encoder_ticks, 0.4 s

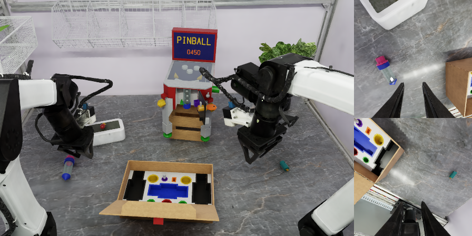R joints 32 73 68 -79 0 -4, 187 -190 165, 7 5 -100, 57 -82 0, 36. L joints -2 87 60 -51 9 12, 299 264 87, 19 -16 -97, -28 -95 11, 34. Camera -357 22 678, 81 -3 -58, -4 -100 0
2411,2884,2821,1147,2047,2007,36,2022,3034,2726,1469,2150,2184,34

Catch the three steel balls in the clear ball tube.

2411,2884,2821,1147,2047,2007,36,2081,3100,2770,1444,2080,2099,40
